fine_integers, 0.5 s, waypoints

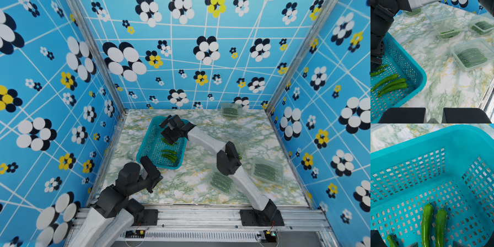R 432 163 50, 38 57 -73, 83 -56 0, 51. L 132 181 174, 55 -66 -52, -77 -64 -1, 0. Camera -123 60 875, 64 1 -77, 0 -100 -1
43173,16270,5006,-23256,-12344,-9225,5138,13156,18062,17360,21957,-10373,12393,0

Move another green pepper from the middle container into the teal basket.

43213,15655,10035,-23224,-12398,-9198,5156,13215,18130,17376,21969,-10331,12389,0
